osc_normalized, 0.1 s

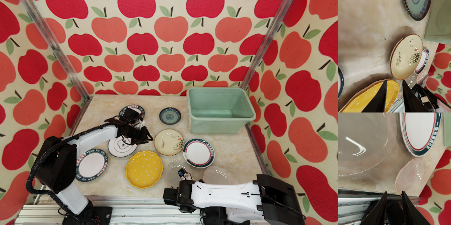R 95 -205 59, 37 -40 -84, 49 -68 55, 31. L 334 52 82, 11 -58 -80, 9 -80 59, 31. Camera -54 -55 793, 63 0 -77, 0 -100 0

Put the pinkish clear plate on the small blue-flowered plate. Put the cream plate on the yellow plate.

[-0.017, 0.007, -0.008, -0.011, 0.008, -0.003, 0.36, 0.000, -0.019, -0.004, 0.000, 0.011, -0.001, 0.36]
